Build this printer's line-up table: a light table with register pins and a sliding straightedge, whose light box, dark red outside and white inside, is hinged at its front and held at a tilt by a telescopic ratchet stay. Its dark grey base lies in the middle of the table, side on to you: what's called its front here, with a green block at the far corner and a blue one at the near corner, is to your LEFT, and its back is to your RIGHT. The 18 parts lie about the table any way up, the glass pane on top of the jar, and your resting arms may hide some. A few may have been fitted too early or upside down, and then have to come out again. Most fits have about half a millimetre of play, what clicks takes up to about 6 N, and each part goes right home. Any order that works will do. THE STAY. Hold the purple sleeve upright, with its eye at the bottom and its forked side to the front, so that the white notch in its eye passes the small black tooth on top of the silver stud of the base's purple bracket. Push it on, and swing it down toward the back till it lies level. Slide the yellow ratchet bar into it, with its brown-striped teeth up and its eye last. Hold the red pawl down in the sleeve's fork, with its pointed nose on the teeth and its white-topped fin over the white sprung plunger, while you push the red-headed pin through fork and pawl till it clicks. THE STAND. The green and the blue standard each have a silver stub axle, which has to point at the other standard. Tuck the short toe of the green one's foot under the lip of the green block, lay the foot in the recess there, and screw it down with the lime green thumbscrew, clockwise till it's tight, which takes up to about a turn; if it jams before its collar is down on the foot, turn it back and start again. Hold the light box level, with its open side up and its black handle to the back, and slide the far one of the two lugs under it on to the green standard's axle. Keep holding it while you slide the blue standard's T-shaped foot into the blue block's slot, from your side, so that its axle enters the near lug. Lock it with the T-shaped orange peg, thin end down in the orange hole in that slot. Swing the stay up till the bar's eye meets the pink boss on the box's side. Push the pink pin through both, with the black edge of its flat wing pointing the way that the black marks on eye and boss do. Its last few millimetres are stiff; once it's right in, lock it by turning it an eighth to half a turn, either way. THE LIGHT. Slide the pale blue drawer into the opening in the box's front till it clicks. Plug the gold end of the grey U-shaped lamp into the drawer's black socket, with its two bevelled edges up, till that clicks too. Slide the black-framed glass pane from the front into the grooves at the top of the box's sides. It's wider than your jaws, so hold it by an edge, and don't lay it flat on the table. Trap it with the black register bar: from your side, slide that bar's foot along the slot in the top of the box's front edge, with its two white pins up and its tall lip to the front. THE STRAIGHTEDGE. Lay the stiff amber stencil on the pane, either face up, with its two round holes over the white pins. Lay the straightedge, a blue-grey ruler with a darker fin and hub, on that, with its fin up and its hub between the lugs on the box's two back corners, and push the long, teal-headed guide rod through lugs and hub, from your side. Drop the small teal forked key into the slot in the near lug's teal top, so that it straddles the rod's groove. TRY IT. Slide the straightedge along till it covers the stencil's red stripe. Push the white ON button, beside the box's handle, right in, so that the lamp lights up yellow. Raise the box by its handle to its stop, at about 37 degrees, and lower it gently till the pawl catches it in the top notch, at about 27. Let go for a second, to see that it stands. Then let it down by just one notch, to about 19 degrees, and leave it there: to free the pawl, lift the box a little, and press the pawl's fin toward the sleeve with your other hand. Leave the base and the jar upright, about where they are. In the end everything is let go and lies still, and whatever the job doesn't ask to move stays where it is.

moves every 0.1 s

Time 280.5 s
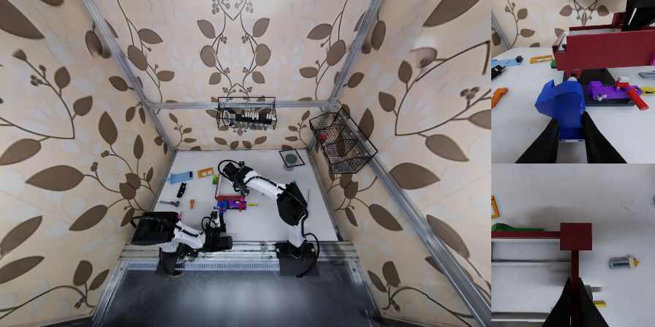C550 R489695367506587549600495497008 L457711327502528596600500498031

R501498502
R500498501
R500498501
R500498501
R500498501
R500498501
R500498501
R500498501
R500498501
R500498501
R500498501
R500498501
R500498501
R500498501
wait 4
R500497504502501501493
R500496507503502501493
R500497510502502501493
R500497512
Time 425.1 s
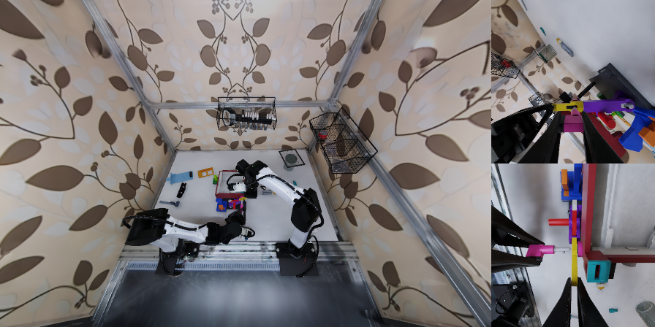C550 R499689337485599500505500600007 L491696326541533585434575503028

R499498500 L499503501
R499498500 L498505501
R499498500 L498506500
R499498500 L498505500
L498504500
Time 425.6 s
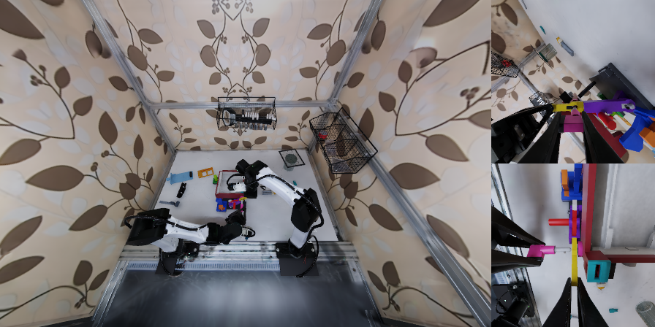C550 R499688337485599500505500600007 L491696326541532585434575503028

L498503500
L498503500
L498503500
L499502500
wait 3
L500500502
L500500503
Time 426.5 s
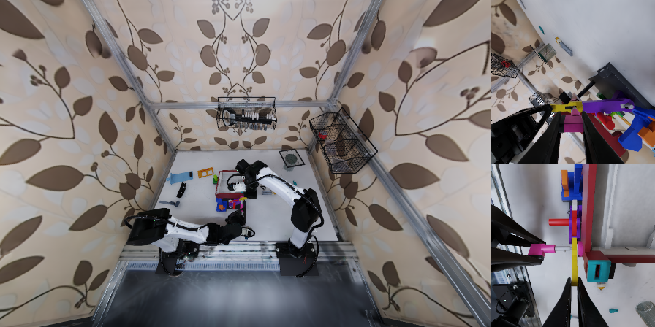C550 R499688337485599500505500600007 L491697326540532586433574503028

L500500504
L500500505
L501500506
L501501507
L501501505
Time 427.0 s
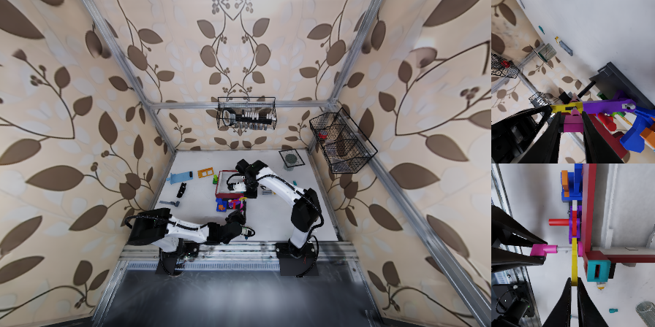C550 R499688337485599500505500600007 L491697327540532586433574504028

L500500504
L500500503
L500500503
L500500503
L500500502
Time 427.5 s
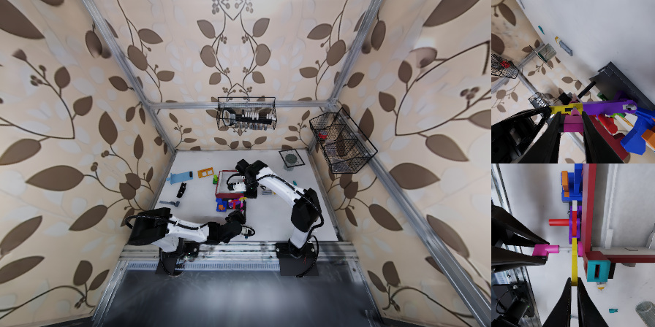C550 R499688337485599500505500600007 L491697328541533585433574504028

hold
hold
hold
R501500500500500499527
R502501500500500499527
R506502501501501497520
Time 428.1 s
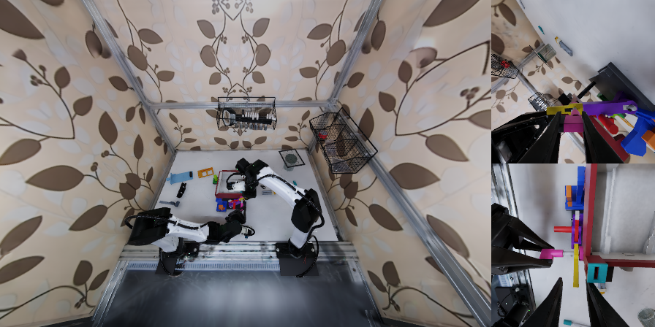C550 R496686337479598499504502600033 L491697328541533585433574504028

R512508502501501492500
R513510504501502491500
R513511504501502491500
R513511504501502491500
R513511504501502491500
R513511504501502491500
R512511504502502491500
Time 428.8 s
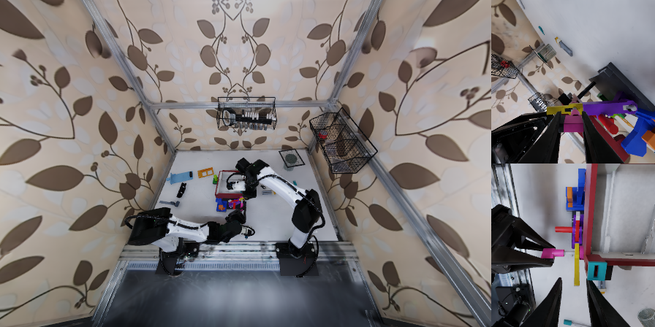C550 R496686336479598499504502600033 L491697328541533585433574504028

R511510504501502492500
R510510502500501493500
R507509500499501495500
R505507499499501496500
R503504499
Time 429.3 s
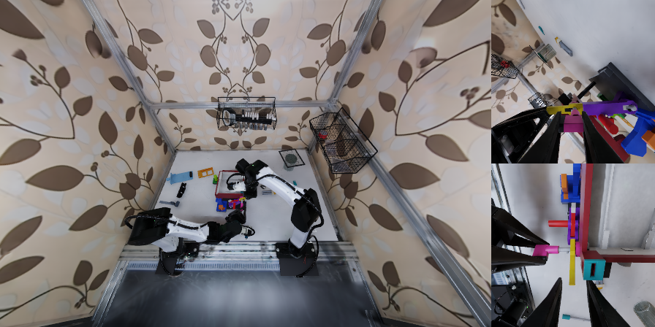C550 R498688338484599501504499600033 L491697328541533585433574504028

R502502499
R501501498
R500500498
hold
hold
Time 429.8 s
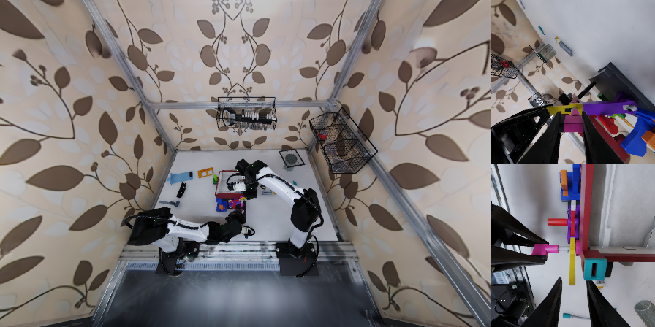C550 R499688338486599501505500600033 L491697328541533585433574504028

L500499502
L501498503
L501498505
L501498506
L501498507
L501498507
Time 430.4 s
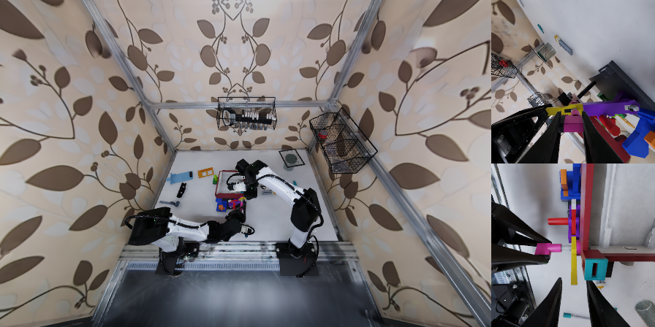C550 R499688338486599501505500600034 L491697330541533585433574503028

L501499505
L501499504
L501498503
L501498503
L501498503
L501498502
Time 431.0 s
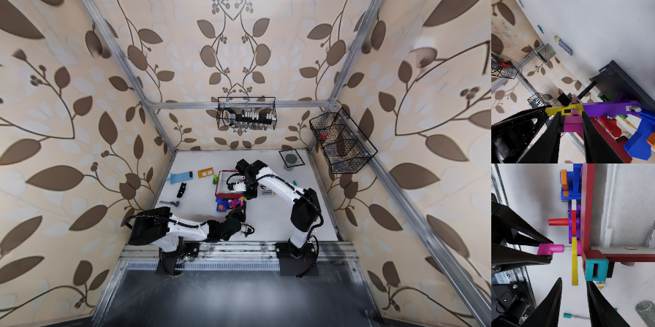C550 R499688338486599501505500600034 L491697330541533585433574504028

L501498502
L501498502
L501498502
L501498501
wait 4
L500498504
L500498507
L500499506
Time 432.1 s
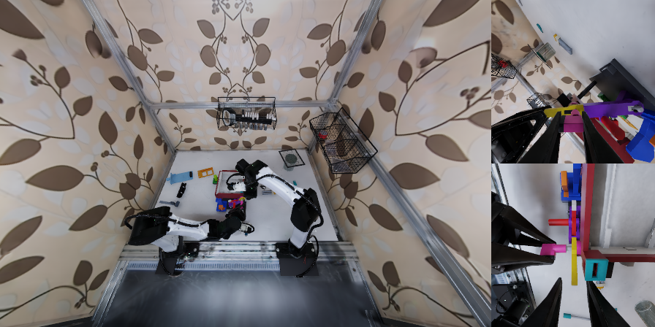C550 R499688338485599501505500600034 L491697332541533585433574503028

L500498507501499500490
L500498508
L500498507501498499490
L499497508502498499490
L497496510502497498490
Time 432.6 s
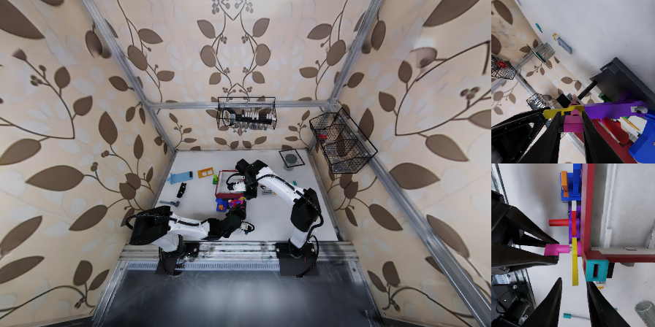C550 R499688338485599501505500600034 L492697333541534585432573503028

L497496510502496498490
L497496509502496498490
L496496508502496498490
L496496508502496498490
L496496508502496498490
